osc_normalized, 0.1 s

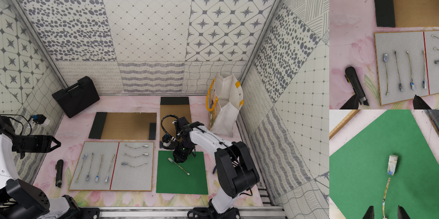R 241 -149 71, -10 25 -96, 80 -55 -23, 28. L 236 400 229, 42 -25 -87, -11 -97 22, 63. Camera -116 -79 896, 63 0 -77, 0 -100 0

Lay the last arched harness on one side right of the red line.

[-0.001, -0.003, -0.013, 0.000, 0.012, -0.002, 0.40, 0.000, 0.000, 0.000, 0.000, 0.000, 0.000, -0.31]
